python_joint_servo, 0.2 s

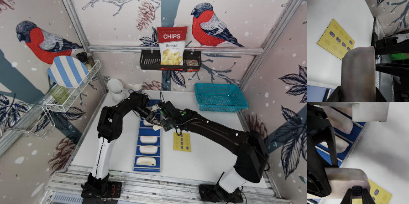R joints 46 94 77 -43 18 12, 323 -47 163, 54 14 -83, 45 -88 15, 12. L joints -24 132 113 -82 64 38, 325 2 134, -44 -79 -43, -55 -14 82, 38. Camera -102 9 802, 68 4 -73, 3 -100 -3
right.servo_j([0.801, 1.638, 1.348, -0.744, 0.312, 0.202])
right.gripper.move(0.012)
left.servo_j([-0.411, 2.310, 1.964, -1.427, 1.109, 0.669])
left.gripper.move(0.038)

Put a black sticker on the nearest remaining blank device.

right.servo_j([0.801, 1.642, 1.349, -0.743, 0.316, 0.209])
right.gripper.move(0.023)
left.gripper.move(0.026)
